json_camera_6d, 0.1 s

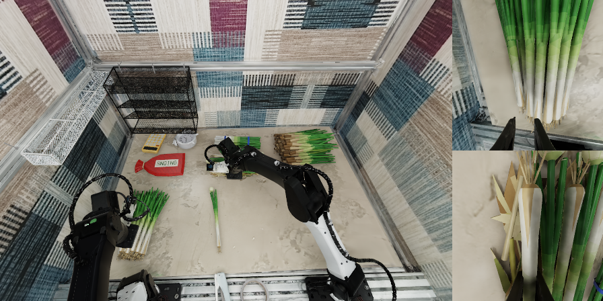R 26 94 918, -10 28 96, 0 -96 28, 13. L -342 285 660, -25 46 85, 96 24 15, 21. Camera 798, -1 -63 -78
{"right": {"position": [0.026, 0.094, 0.918], "rotation": [-0.995, -0.031, -0.097, 0.002, -0.960, 0.280], "gripper": 0.013}, "left": {"position": [-0.342, 0.285, 0.660], "rotation": [0.133, -0.855, 0.502, 0.960, 0.238, 0.151], "gripper": 0.021}}

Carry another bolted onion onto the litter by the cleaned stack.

{"right": {"position": [0.025, 0.091, 0.917], "rotation": [-0.994, -0.036, -0.102, 0.007, -0.962, 0.272], "gripper": 0.010}, "left": {"position": [-0.342, 0.285, 0.660], "rotation": [0.133, -0.854, 0.503, 0.960, 0.238, 0.150], "gripper": 0.022}}
